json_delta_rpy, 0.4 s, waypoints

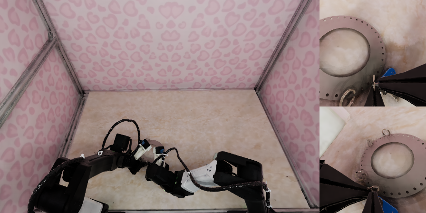R 231 113 36, 68 47 -56, 25 -87 -42, 2. L 236 138 27, 18 -61 -77, -78 -57 26, 2. Camera -123 56 879, 64 1 -77, -1 -100 -1

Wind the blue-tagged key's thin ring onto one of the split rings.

{"right": {"position": {"x": -1.6, "y": -0.3, "z": 8.7}, "rotation": {"roll": 0.9, "pitch": -0.3, "yaw": -0.5}, "grip": 0.00}, "left": {"position": {"x": 2.1, "y": 10.5, "z": -9.0}, "rotation": {"roll": 4.4, "pitch": 0.4, "yaw": 1.6}, "grip": 0.00}}
